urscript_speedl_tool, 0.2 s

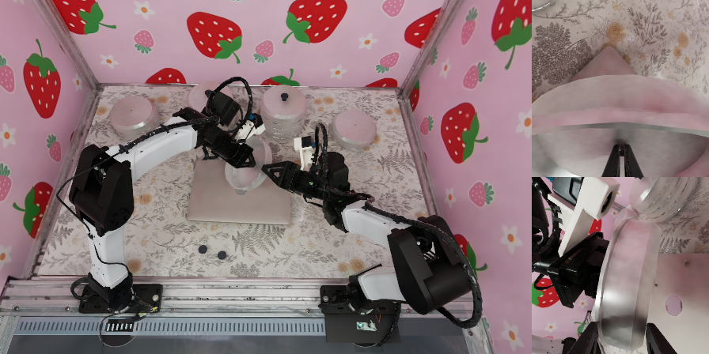R 23 729 439, -85 25 47, 40 87 27, 42. L -29 767 487, 58 81 4, 60 -39 -70, 6. Camera 891, 1 87 50, 100 -2 0

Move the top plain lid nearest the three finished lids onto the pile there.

speedl(in_tool([-0.005, -0.008, 0.001, 0.03, -0.01, -0.02]), a=5) # right
rq_move(179) # right
speedl(in_tool([0.003, -0.001, -0.001, -0.02, 0.01, 0.00]), a=5) # left
rq_move(244) # left
